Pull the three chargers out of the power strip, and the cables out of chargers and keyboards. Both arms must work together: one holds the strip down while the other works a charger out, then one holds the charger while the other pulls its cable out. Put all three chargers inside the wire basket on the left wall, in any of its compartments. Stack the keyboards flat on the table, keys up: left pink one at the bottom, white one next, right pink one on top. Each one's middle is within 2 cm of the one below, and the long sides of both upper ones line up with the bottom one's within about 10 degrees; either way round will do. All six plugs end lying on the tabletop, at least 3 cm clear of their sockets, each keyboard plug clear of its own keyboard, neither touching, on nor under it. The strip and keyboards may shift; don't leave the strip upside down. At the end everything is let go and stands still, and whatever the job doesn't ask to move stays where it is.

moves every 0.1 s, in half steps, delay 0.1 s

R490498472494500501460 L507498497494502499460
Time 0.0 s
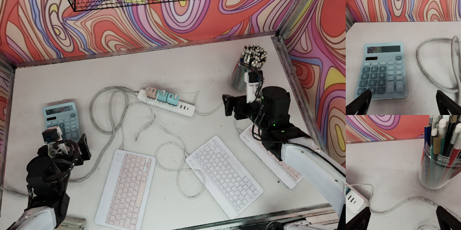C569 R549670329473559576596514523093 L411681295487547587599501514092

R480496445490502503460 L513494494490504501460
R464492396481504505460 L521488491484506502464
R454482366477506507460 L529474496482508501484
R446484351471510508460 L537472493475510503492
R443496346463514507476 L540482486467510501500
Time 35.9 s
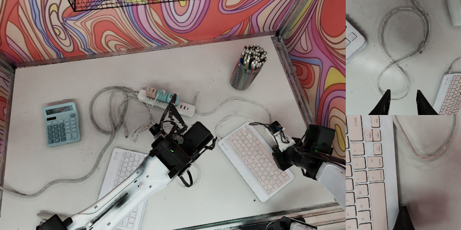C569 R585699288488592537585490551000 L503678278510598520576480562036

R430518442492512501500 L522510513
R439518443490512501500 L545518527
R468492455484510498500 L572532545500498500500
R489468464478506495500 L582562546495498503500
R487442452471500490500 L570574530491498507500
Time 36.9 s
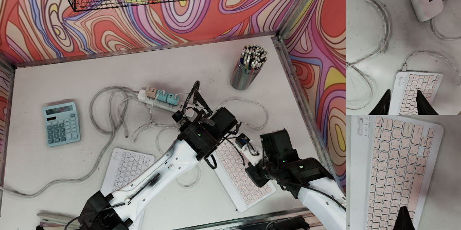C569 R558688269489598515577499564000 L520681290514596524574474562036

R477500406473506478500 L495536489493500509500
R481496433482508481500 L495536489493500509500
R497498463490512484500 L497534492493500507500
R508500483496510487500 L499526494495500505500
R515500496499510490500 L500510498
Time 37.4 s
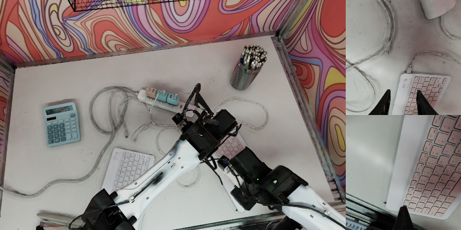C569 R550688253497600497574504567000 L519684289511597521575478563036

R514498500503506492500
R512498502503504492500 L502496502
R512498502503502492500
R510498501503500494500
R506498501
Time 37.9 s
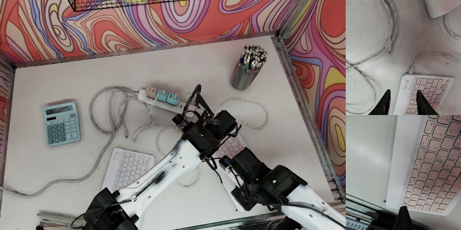C569 R551688252499600497576503564000 L519685289510597520575479563036

hold
hold
hold
hold
R492510503502512500500 L512514512500514502500
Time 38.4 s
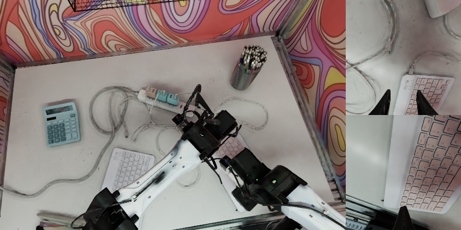C569 R552688252501600497576501565000 L519685289510597520575479563036

R485522504502522500500 L523530523497526506500
R479534505502532500500 L528546528495538507500
R481544505500540500500 L522564519490544513500
R488552502498532500500 L506566503488534512500
R492554501500524500500 L499558496491524509500
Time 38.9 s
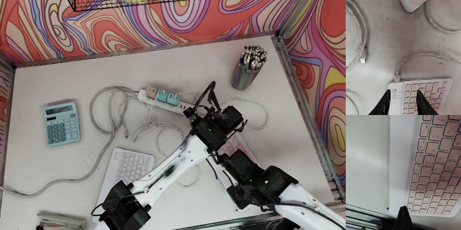C569 R549691253501600498584500554000 L526691294512597520584480551036

R498554498498514500500 L491550491491514505500
R503552494498508500500 L495548495494508501500
R510550487494504497500 L496538497496506499500
R517548480493502495500 L500522502
R514536484493502495500 L500516502498504498464
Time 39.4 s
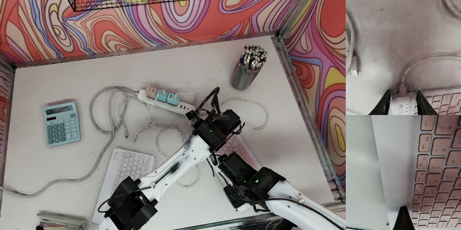C569 R549698252502600497588500548000 L525699293508598516588485546036

R515534482493502495500 L500516502498502498464
R515534482493502495500 L502518502499502496478
R515534482493502495500 L504518503497502495478
R515534482493502495500 L504516503497502495478
R515534482493502495500 L504516503
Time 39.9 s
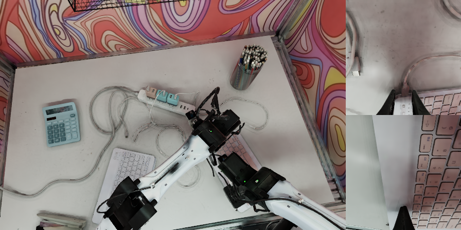C569 R549698252502600497588500548000 L525698293508598516588485545023

R515534482493502495500 L504516503
R515534482493502495500 L502516502
R515534482493502495500 L502516502
R515534482493502495500 L502516502
R515534482493502495500 L502516502
R515534482493502495500 L502516502
R515534482493502495500 L502516502
R515534482493502495500 L502516502498500498514
R515534482493502495500 L502516502498500498509
R515534482493502495500 L502516502498500498508
R515534482493500495500 L499516496
R515534482493502495500 L498516498
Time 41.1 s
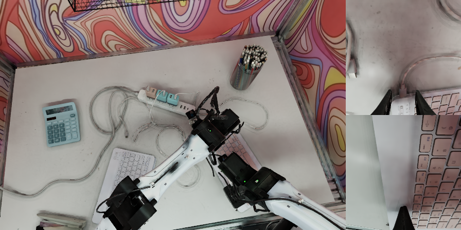C569 R549698252502600497588500548000 L525699294510598517588484545033

R515534482493502495500 L498514498
R515534482493502495500 L498502498499502496500
R515534482493502495500 L498490498501504492500
R515534482493500495500 L495490505501504492500
R515534482493502495500 L492490513501504494500
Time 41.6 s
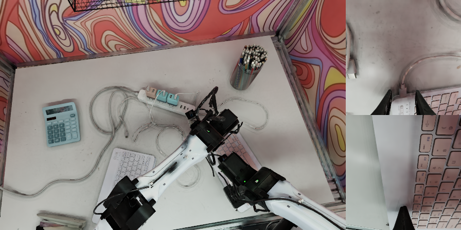C569 R549698252502600497588500548000 L525699294513598517588481544032

R515534482493502495500 L492502511
R515534482493500495500 L493514509
R515534482493500495500 L491516505
R515534482493502495500 L491514505
R515534482493502495500 L491514507502498502468
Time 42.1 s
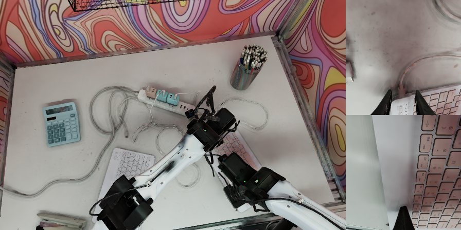C569 R549698252502600497588500548000 L526698294516597516588478542032

R515534482493502495500 L491514505502498502468
R515534482493500495500 L493510503502498502488
R515534482493500495500 L496510501502500502492
R515534482493500495500 L496510501501500504492
R515534482493500495500 L496510501501500504492
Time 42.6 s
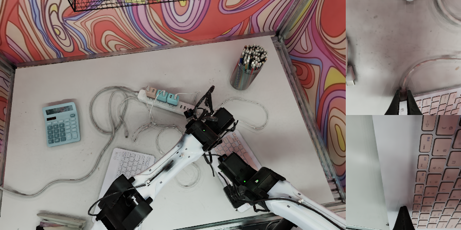C569 R549698252502600497588500548000 L525699295516597517588478543010

R515534482493500495500 L498510502
R515534482493500495500 L496510501
R515534482493500495500 L496510501
R515534482493500495500 L496510501
R515534482493500495500 L496510501
R515534482493500495500 L496510501
R515534482493500495500 L496510501
R515534482493500495500 L498510502
R515534482493500495500 L495498503
R515534482493500495500 L495484507
R515534482493500495500 L490480517503496505492
R515534482493500495500 L484476528507494505492
R515534482493500495500 L478474539513492506492
R515534482493500495500 L472472553517488506492
R515534482493500495500 L466472566523486507491
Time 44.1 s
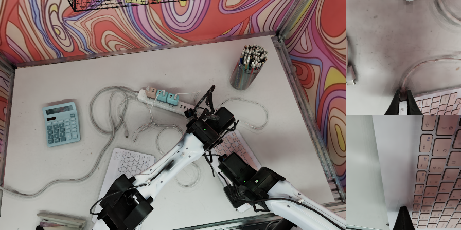C569 R549698252502600497588500548000 L525699295515598516588479543010

R515534482493500495500 L459470579527482508492
R515534482493500495500 L453468590531480510491
R515534482493500495500 L447466604537476511491
R515534482493500495500 L449466602537476511492
R515534482493500495500 L449466600535478511491
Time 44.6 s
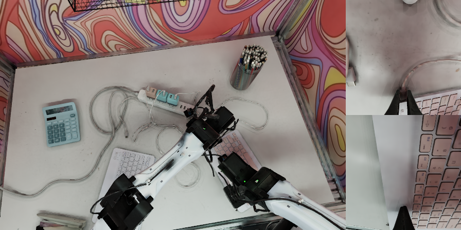C569 R549698252502600497588500548000 L524699297514597519587479544010

R515534482493500495500 L468470570526496504491
R515534482493500495500 L496476530518516499492
R505512493496500499500 L513480510515532496492
R497490506501500504500 L520472505513540492491
R516460527499502508540 L525472506512544490491
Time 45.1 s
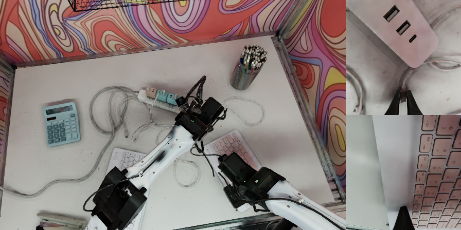C569 R549698252502600497588500548000 L518699308513594531588474540010

R537430550496502514540 L530474502510546487491
R559414571494502517540 L530474500508548487491
R567418568487494518519 L526476500506548487492
R561470557482486516511 L522476499506546489491
R549520551479482517500 L521478497506544489491
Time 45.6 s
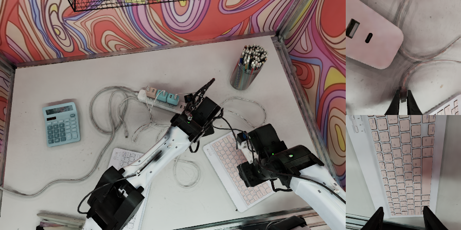C569 R558684269494600501592505538057 L523699309528591530593467514010

R533548537480482515500 L513478494505532493491
R519544535488484516500 L509478493503520496491
R501522533500486514500 L503478492502510498523
R493510523504490513500 L501480492500506500523
R490506511503492510500 L499480494500504500517
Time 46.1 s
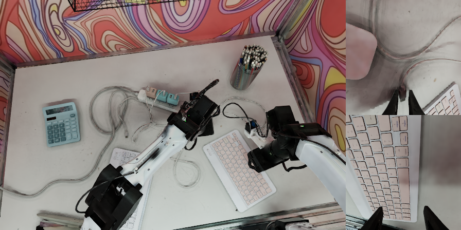C569 R566689275490599490590513541057 L526698310538589527592461499022

R491506505501496508500 L489488490499502506500
R491506505501496508500 L489488490499500506500
R491506505501498508500 L489488492
R493506503499498506500 L491460495495494503500
R496506499 L496432497494490499500
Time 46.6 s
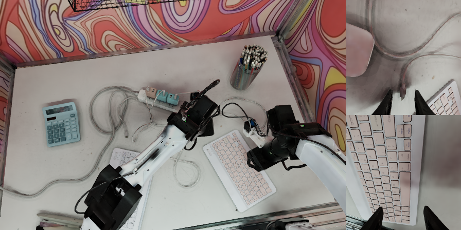C569 R565689277487599492589515544057 L525698308537590525593463498031

R498504498 L508408475491482493500
L522390457492476487500
L531406409488470482500
L545424371486466482500
L554456348485464480500
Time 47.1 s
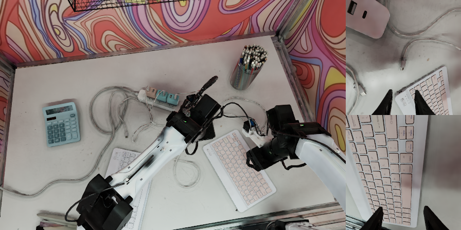C569 R565689277486599491588517544057 L523687298532593519593465512031

L567476356489462478500
L564498388491460477500
L564508416493460475500
L560506450497464475500
L555498467501470476500
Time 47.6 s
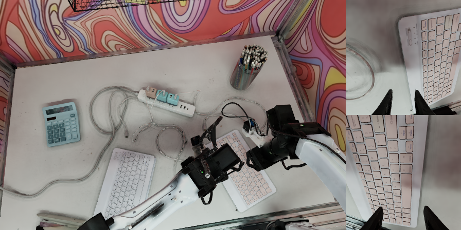C569 R565689277486599491588517544057 L529690265531594512589467530031

L547480495505478477500
L539470510507484479500
L536464517509490481500
L532464517508492483500
L530466514508494485500
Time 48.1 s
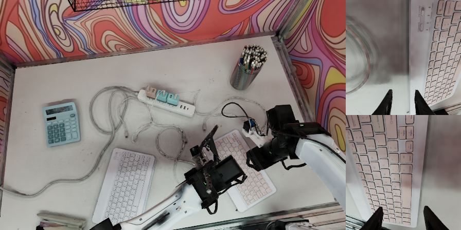C569 R565689277486599491588517544057 L532693261532594513585465539031

L528466514508494485500
L527470512506496487500
L521476509505498491500
L513486506503500494500
L510492503
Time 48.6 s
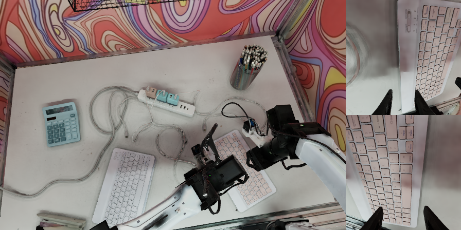C569 R565689277486599491588517544057 L535690263537591517582459541031

L506496503
hold
hold
hold
L498504498
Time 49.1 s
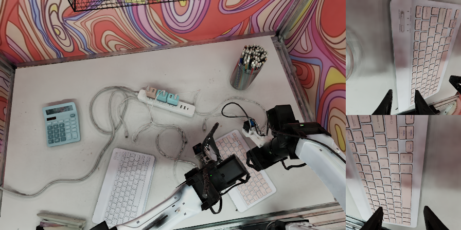C569 R565689277486599491588517544057 L536689264538591518581458540031

L498504498
hold
L498504498
hold
L498504498
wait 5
R502516502 L505518493
R503532505500498500500 L512532488498498502500
R503544507 L514546488
R502546514504496501500 L511562492497494504500
R501540518508496501500 L503574496497494504500
R501538522510496501500 L496578501497494506500
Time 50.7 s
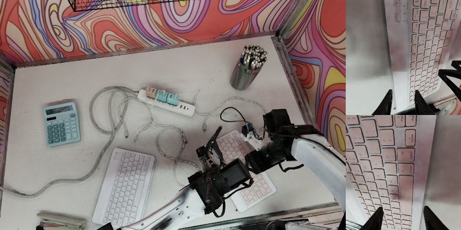C569 R565696274487598487588518544057 L539691262540590518581456540031

R499524520510498501500 L492562501499496506500
R499514520508498501500 L493546503499496504500
R499508520508498501500 L492536501
R499508520508498501500 L490534501499496506500
R499508520508498501500 L488534500499498506500
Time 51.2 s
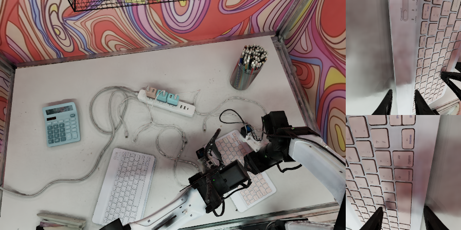C569 R565699274487598487588518544057 L539695262540590518580456541031

R499508520508498501500 L488534500499498506500
R499508520508498501500 L490532499497498506500
R499508520508498501500 L492524499497498506500
R499508520508498501500 L496514499
R499508520508498501500 L494514499
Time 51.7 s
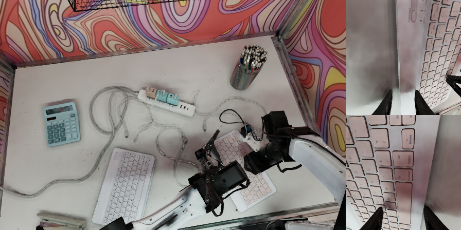C569 R565699274487598487588518544057 L538698262539590518580457541031

R492504515510498503500 L485536494495498509500
R484500512509498505500 L475560488492498517500
R473500504509498505500 L475558488494498517500
R466500497507498507500 L475556488494500515500
R462500495505498509500 L479552489494500513500
R463498491503500510500 L487546494495500509500
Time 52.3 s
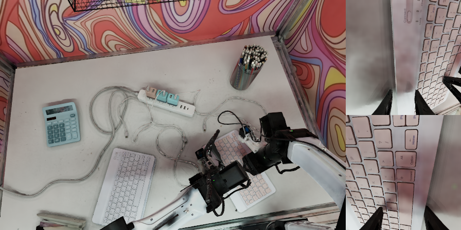C569 R564699274487599489588516546057 L539698262539590519580457542031

R465498489498502514500 L496538499497500504500
R464498485496500516500 L507530505500500500500
R462496483493500519500 L517522508503500496500
R459496478493498521500 L524514514505500491500
R451474473486502528500 L530460529511506481500
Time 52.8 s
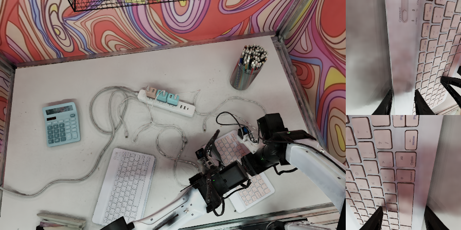C569 R564699274488599490588515545058 L539698262539590519580456542031

R444450466481508536500 L534404543516510472500
R432420466478514543487 L522374546519518468500
R420394468477520551487 L512342542519524464500
R393394469483524550484 L492324541522530461494
R378406464486526544490 L483312536526536457493
R344432458488528539494 L457340518524542459495
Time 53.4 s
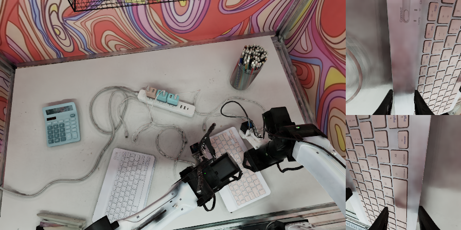C569 R558688274478597490590524537040 L531692264538591515584459535028

R320448460491530537500 L444366508524546459500
R303456466492534539500 L435390501524550459500
R297458479496538540500 L433402501524552459500
R294454487500542542500 L432410496522552459500
R289450494502542543500 L428418494522554459500
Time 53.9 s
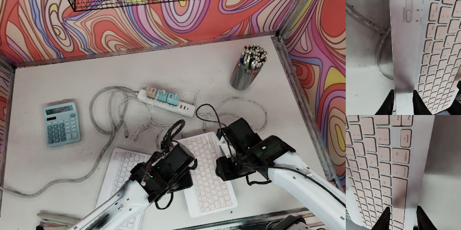C569 R533684266475596492593526525038 L503686261540592505589460521026

R282446501504544543500 L423424489520554460500
R277442509506546543500 L419432485517554462500
R275438508510548544500 L416438480513554463500
R273434506510548546500 L413444474509554465500
R277434505512546546500 L415452470505552466500
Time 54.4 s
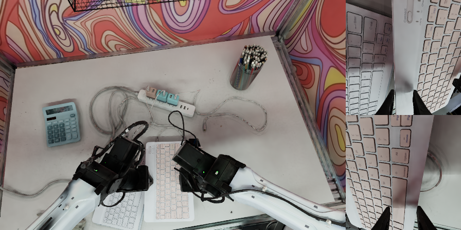C569 R507683259473596495596528506038 L477684259542591497591458506026

R279436503512546546500 L420458466503550466500
R293446507512536544500 L432470464503540466500
R304454513510528544500 L445480464501532466500
R324462519510518544500 L462488466499524467500
R335462523512512544500 L476492470497518467500
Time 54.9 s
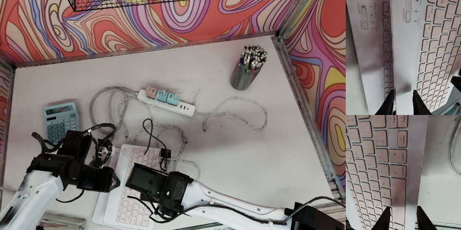C569 R480685252472596501595528486038 L450685258542590490590457491026

R351458525514508544500 L492492471496514469500
R359452524516506545500 L500488470496510469500
R377444527516504545500 L518480470496508471500
R389438529516504545500 L530474472494508471500
R397436530516504545500 L538472473494506473500
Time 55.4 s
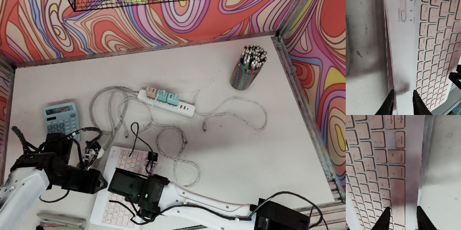C569 R470689251472596501595527482038 L441688257544589488588455486026

R399434530516504545500 L540472473492504473500
R399434530516502545500 L540470473492502473500
R399434530518502545500 L540470473492502473500
R399434530518502545500 L540470473492502473500
R399434530518502545500 L540470473492502473500
R395442532516502545500 L536478475492502473500
R392448533518504545500 L534486476492504473500
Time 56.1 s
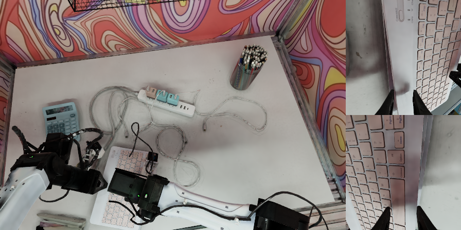C569 R470689251473596502594527481038 L441689257544589488588455484026

R392458533518504545500 L534496476492502473500
R392462533518504545500 L534502476492502473500
R395464532518502547500 L536502477493502475500
R397464532518502547500 L537500479493502475500
R397464530518502547500 L537496479493502475500
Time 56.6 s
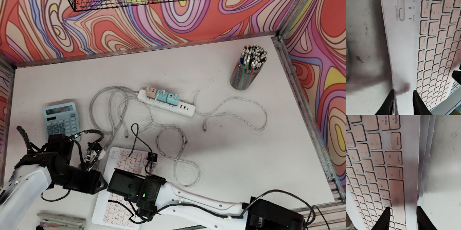C569 R470692252474596502594526480038 L440693257544589487587454484026

R397464530516502547500 L537494479493502475500
R397458530516502547500 L537488479493500475500
R397454530516502547500 L539486479493500475500
R416460524514500540500 L531488482495500481500
R435468517512500532500 L520490487496500485500
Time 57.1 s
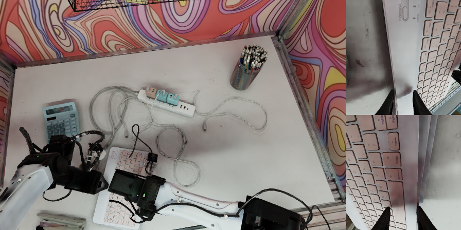C569 R470695252473596502594527480037 L440695257544589487587454484025

R460480511507500521500 L509492493499500492500
R483490504503500510500 L500494498500500498500
R494494499501500506500 L496496499500500502500
R507500497500500500500 L490498503501500504500
R523492493 L473492506
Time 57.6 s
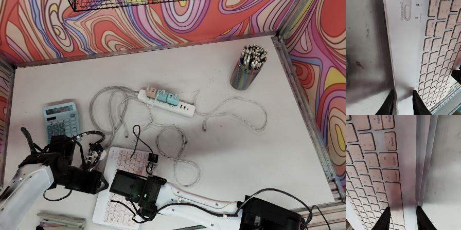C569 R470696252473596503594527480037 L440696257544589486587454484025

R540486491 L454486510
R538458491497508504500 L456458510513506496500
R519426495495518505500 L466430509523514491500
R519400523490534511540 L478396527541528480532
R533384549486548514540 L483366550555536467532
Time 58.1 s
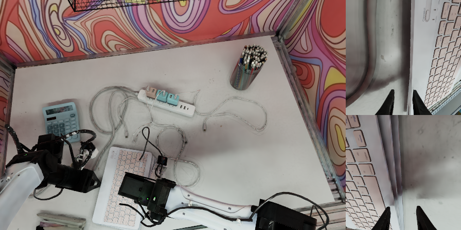C569 R478694250476597501594523476046 L433693259544589489587455481032

R563396586482558514523 L479360590567542457518
R584414607480560513500 L482368613572548452500
R595436612478558511500 L504398628572554448500
R602452607477554509500 L523426635573556444500
R601458601477552507500 L551456639575556442500
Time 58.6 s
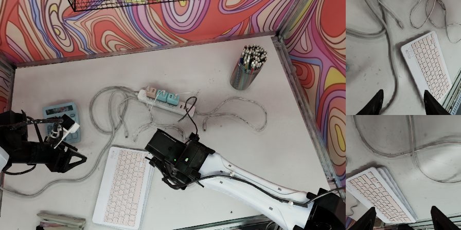C569 R494679271473596501576522439078 L425675282560580510569455443057

R597456601479552509500 L568470647579552442500
R572460617480554511500 L578478650581548443500
R552468635480558513500 L585478657585548443500
R512502645476558511500 L576474648581542445500
R486532643473558508500 L568470635574538448500
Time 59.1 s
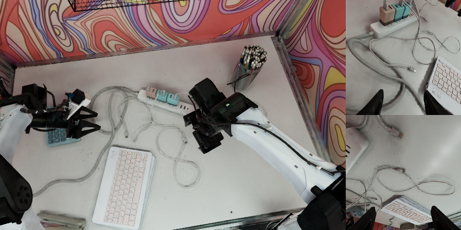C569 R514674297470595500544514411078 L435680312583554514534471410057

R466544626475552507500 L555462597557530452500
R456538609479548507500 L547454569544524458500
R462522583485540506500 L533448525525514465500
R470512566487534506500 L521446497510506473500
R483504536489522505500 L513446480497502477500
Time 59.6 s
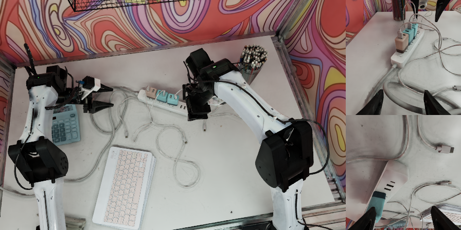C569 R508684322468595497516503401078 L443684332593536512513501401057

R494502517492514503500 L510446489499500480500
R495500503494508501500 L507448495501498482500
R494498501497504504500 L507454497502498484500
R493498505 L505468493496498485500
R491498507 L503478492493498489500
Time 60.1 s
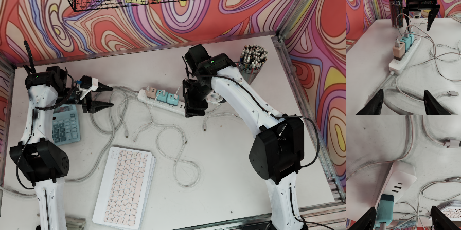C569 R508684324467594496508499400078 L444680331595530512512502401057

R493498507 L503484492493498493500
R493498507 L501488490490500497500
R497500506 L501492490490500499500
R497500506 L501494490490500499500
R499500506 L501494490490500499500
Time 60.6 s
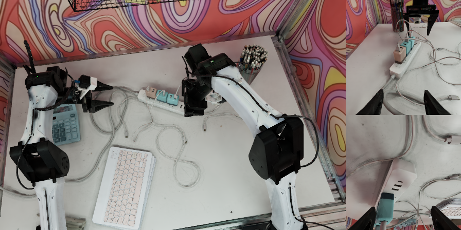C569 R507684324466594496508498400078 L444678332595527512512503401057

R499500504 L501496490490500499500
L501496490490500499500
L502498488490500499500
L502500488488500498500
L502502488488500498500
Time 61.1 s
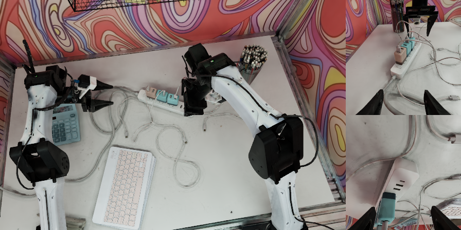C569 R507684325465594496508499400078 L444677332595527513512504401057

L502502488488500498500
L502500488488500498500
L502502488488500498500
L502500488488500498500
L502500488488500498500
L504500488488500498500
L502500488488500498500
L502498488490500499500
L501496490490500499500
L503496490490500499500
L501492490492500499500
